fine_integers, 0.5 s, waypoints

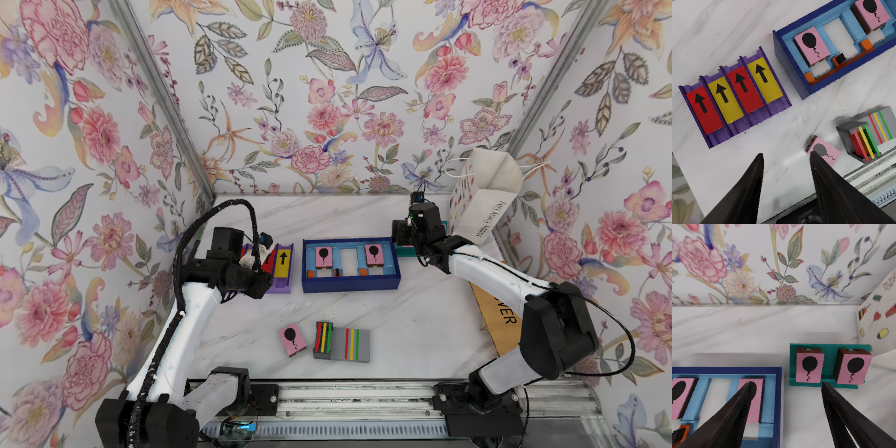R 426 -157 196, 81 8 -58, 6 -100 -5, 73. L 249 253 190, 43 -22 -88, -45 -89 0, 49. Camera -135 57 881, 64 0 -77, -1 -100 0
42602,-15651,19589,-27265,-473,-14037,7255,24901,25323,19034,28562,-6756,7344,4939

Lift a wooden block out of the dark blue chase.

37178,-7593,11600,-30979,-717,-5097,7274,24911,25328,19039,28564,-6756,7352,5025
